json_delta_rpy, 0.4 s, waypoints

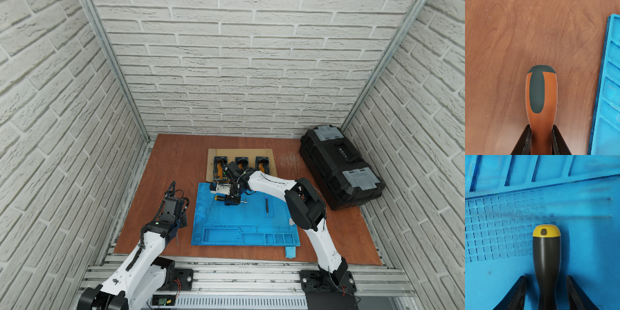R 329 82 19, 5 37 -93, 99 -12 0, 43. L 223 303 61, 55 16 -82, 25 -97 -2, 21. Camera -123 71 894, 64 -1 -77, 1 -100 2

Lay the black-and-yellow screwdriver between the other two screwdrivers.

{"right": {"position": {"x": 1.1, "y": -3.1, "z": -3.9}, "rotation": {"roll": -0.9, "pitch": 0.1, "yaw": -0.9}, "grip": 0.00}, "left": {"position": {"x": -0.8, "y": 0.1, "z": -0.2}, "rotation": {"roll": 0.0, "pitch": -0.5, "yaw": 0.1}, "grip": 0.00}}
